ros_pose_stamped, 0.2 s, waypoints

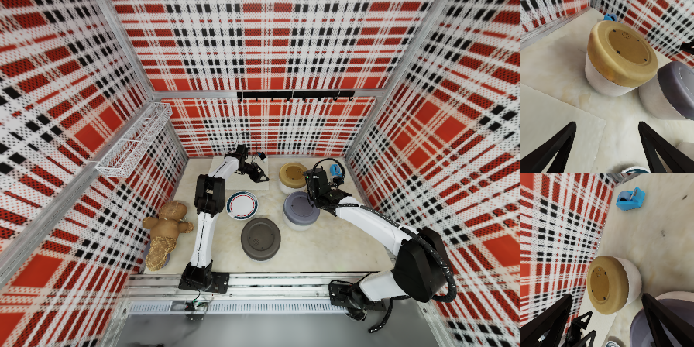R 425 -148 191, 82 -11 -56, -56 -35 -75, 92. L 508 91 103, 10 -80 -59, -86 -37 36, 85. Camera -49 62 796, 64 6 -77, 8 -100 -1
right_pose: {position: {x: 0.4250, y: -0.1479, z: 0.1906}, orientation: {x: -0.712, y: 0.521, z: -0.413, w: 0.225}}
right_gripper: {position: 0.0916}
left_pose: {position: {x: 0.5078, y: 0.0911, z: 0.1030}, orientation: {x: 0.785, y: -0.421, z: 0.264, w: 0.371}}
left_gripper: {position: 0.0848}

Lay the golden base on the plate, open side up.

right_pose: {position: {x: 0.4945, y: -0.1637, z: 0.1542}, orientation: {x: -0.742, y: 0.555, z: -0.284, w: 0.248}}
right_gripper: {position: 0.0925}
left_pose: {position: {x: 0.5347, y: 0.0532, z: 0.1077}, orientation: {x: 0.658, y: -0.520, z: 0.388, w: 0.382}}
left_gripper: {position: 0.0864}
